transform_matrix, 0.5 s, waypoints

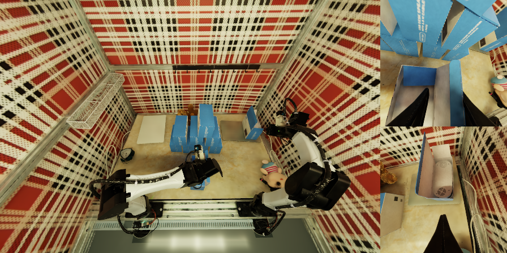R 399 -445 211, 67 2 -74, -12 -98 -14, 0. L 216 -31 158, 67 -29 -69, -2 -93 37, 51. Camera -50 53 799, 63 0 -77, -1 -100 -1
right matrix: 0.728 -0.120 0.675 0.399 -0.182 -0.983 0.021 -0.445 0.661 -0.138 -0.738 0.211; gripper: 0.000
left matrix: 0.746 -0.024 0.666 0.216 0.232 -0.927 -0.293 -0.031 0.625 0.373 -0.686 0.158; gripper: 0.051

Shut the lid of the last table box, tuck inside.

right matrix: 0.729 -0.121 0.674 0.399 -0.183 -0.983 0.021 -0.445 0.660 -0.139 -0.739 0.211
left matrix: 0.761 -0.027 0.649 0.211 0.037 -0.996 -0.084 0.000 0.648 0.088 -0.756 0.158; gripper: 0.045
